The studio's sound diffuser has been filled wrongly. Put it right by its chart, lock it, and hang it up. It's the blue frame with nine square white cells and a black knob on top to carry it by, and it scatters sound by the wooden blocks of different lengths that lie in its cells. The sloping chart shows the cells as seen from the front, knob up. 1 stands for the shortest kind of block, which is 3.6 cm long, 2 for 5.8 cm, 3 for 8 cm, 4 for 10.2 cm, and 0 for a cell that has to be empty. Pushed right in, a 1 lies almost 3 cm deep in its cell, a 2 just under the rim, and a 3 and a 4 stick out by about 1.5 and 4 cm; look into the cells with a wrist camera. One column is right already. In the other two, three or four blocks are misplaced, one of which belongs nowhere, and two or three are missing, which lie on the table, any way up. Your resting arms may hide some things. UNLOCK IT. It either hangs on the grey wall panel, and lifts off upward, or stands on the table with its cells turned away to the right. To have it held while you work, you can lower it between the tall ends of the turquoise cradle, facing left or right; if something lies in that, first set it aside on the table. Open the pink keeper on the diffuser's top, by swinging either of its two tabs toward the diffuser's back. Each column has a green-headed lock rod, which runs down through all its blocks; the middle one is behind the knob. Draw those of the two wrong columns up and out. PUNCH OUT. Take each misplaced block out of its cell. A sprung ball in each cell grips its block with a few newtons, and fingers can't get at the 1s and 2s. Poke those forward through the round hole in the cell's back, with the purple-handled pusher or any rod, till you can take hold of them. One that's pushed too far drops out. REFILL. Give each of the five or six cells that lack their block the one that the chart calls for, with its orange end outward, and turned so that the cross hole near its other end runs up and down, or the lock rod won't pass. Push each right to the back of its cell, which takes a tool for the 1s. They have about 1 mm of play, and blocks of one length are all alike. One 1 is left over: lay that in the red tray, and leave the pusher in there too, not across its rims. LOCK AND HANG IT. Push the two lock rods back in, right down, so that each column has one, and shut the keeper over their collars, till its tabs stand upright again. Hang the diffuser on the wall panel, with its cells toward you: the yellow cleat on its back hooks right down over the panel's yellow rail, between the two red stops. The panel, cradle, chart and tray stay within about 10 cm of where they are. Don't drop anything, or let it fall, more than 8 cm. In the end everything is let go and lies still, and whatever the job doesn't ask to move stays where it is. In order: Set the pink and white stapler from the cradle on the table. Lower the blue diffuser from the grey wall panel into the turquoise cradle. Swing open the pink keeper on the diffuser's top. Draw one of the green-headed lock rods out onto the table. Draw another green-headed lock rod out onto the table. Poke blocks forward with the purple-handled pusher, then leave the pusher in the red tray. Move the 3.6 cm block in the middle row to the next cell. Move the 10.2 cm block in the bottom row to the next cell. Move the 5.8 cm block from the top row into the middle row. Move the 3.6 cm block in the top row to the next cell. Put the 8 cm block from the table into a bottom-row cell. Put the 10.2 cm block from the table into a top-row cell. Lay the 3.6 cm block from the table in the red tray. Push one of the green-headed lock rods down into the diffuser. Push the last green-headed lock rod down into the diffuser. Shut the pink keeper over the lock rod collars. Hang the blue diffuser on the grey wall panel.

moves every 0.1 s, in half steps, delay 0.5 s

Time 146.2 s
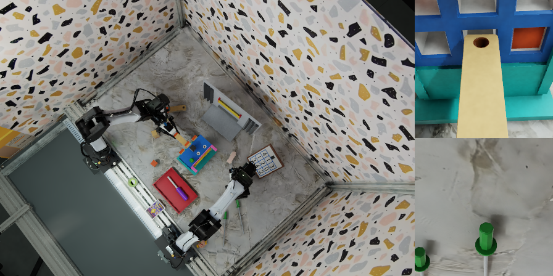C581 R537861235507590456598502519035 L466854309567541439432502427026

L504496500
L510496499504498498490
L511496497
L510496494
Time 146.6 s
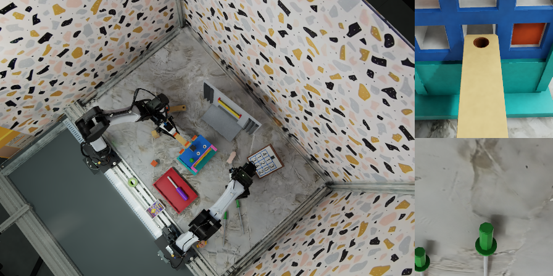C581 R537861235507590456598502519035 L465854309567542439433501426026

L508496493
L508496493
L507498492
L507498492
L507498492
L505498491
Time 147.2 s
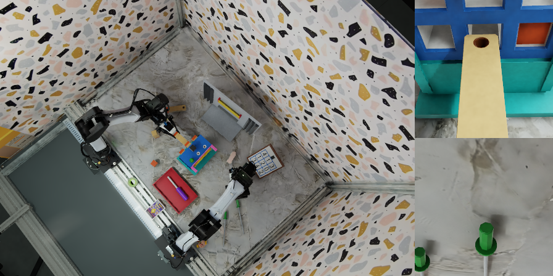C581 R537861235507590456598502519035 L466854310569542441434502425026

L504498493
hold
hold
hold
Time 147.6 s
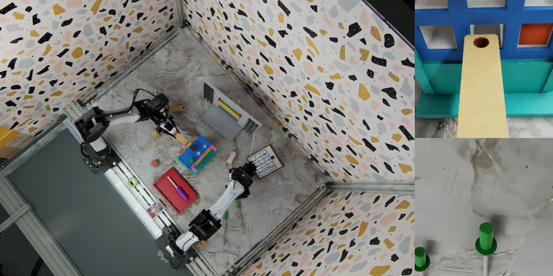C581 R537861235507590456598502519035 L466854310569542441434502425026

hold
hold
L504498498
L508498493
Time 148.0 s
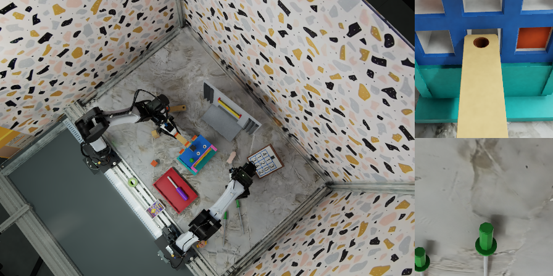C581 R537861235507590456598502519035 L467854309569542441434503425026

L512498491
L515498490
L513500494
L515500495
L516500493
L516500493
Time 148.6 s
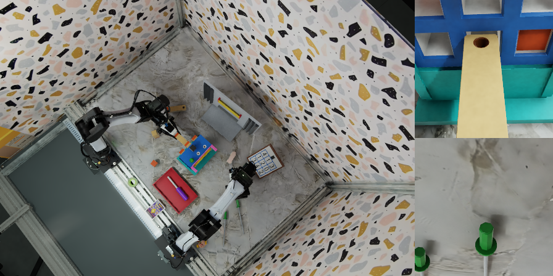C581 R537861235507590456598502519035 L467854308568542440433503426026

L516500493
L517500491
L516500493
L517500491
